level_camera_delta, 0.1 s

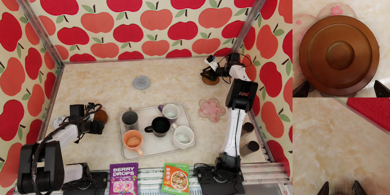R 347 868 747, -69 56 46, 56 2 83, 36. L -286 871 391, 13 88 45, 99 -6 -16, 91. Camera 890, -1 84 54, 100 2 0

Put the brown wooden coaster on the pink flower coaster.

R498469503507499501501 L485462523517497506501
